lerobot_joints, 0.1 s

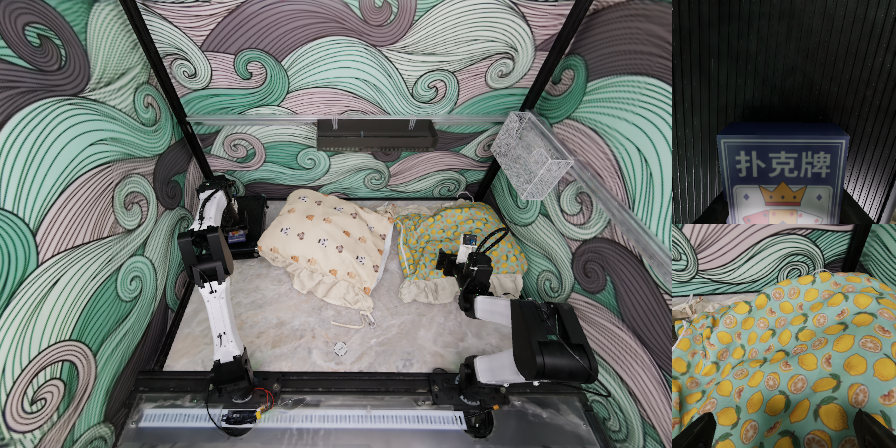R joints -4 82 21 39 5 0, 377 -342 114, 93 -14 -35, -14 -99 2, 93. L joints 13 137 127 -70 -1 0, 493 425 81, 18 6 -98, 23 -97 -1, 59. Camera -153 45 866, 66 1 -75, 1 -100 -1
{"right_j1.pos": -3.6, "right_j2.pos": 81.8, "right_j3.pos": 21.0, "right_j4.pos": 39.2, "right_j5.pos": 4.5, "right_j6.pos": 0.2, "right_grip.pos": 100, "left_j1.pos": 13.0, "left_j2.pos": 136.6, "left_j3.pos": 126.6, "left_j4.pos": -69.6, "left_j5.pos": -1.0, "left_j6.pos": 0.4, "left_grip.pos": 63}

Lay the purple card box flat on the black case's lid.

{"right_j1.pos": -3.6, "right_j2.pos": 81.8, "right_j3.pos": 21.0, "right_j4.pos": 39.2, "right_j5.pos": 4.5, "right_j6.pos": 0.2, "right_grip.pos": 100, "left_j1.pos": 13.0, "left_j2.pos": 137.4, "left_j3.pos": 125.9, "left_j4.pos": -68.4, "left_j5.pos": 0.1, "left_j6.pos": 0.3, "left_grip.pos": 63}
